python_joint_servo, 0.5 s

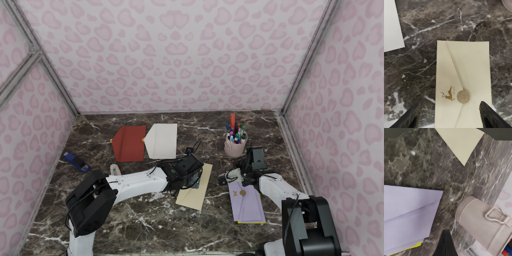R joints 4 83 39 -9 -7 -105, 349 -259 74, 58 17 -80, 74 31 60, 0. L joints -53 115 78 -25 -18 -33, 327 -45 68, 51 -18 -84, -27 -96 3, 75. Camera -106 -57 917, 63 -1 -78, -2 -100 0
right.servo_j([0.066, 1.445, 0.683, -0.165, -0.130, -1.831])
right.gripper.move(0.000)
left.servo_j([-0.927, 2.001, 1.368, -0.433, -0.321, -0.568])
left.gripper.move(0.075)

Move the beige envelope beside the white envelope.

right.servo_j([0.066, 1.445, 0.683, -0.167, -0.130, -1.831])
left.servo_j([-0.927, 2.075, 1.285, -0.271, -0.307, -0.542])
left.gripper.move(0.076)
